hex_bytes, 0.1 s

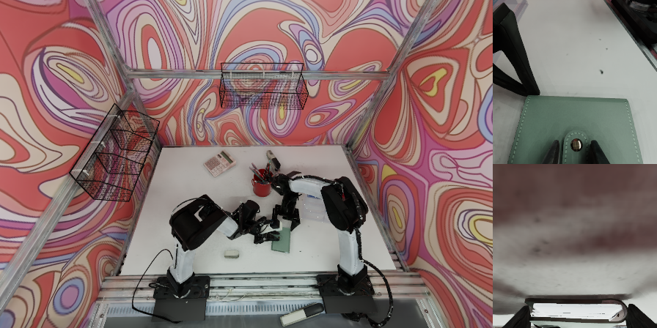R 168 868 351, -11 89 -44, 98 1 -21, 71. L 133 860 306, 88 46 -14, -15 -3 -99, 21. Camera 888, 0 77 63, 100 -1 0

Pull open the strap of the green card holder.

8028057FE7F88027FD42C8047FF7F97FE84E802E2D
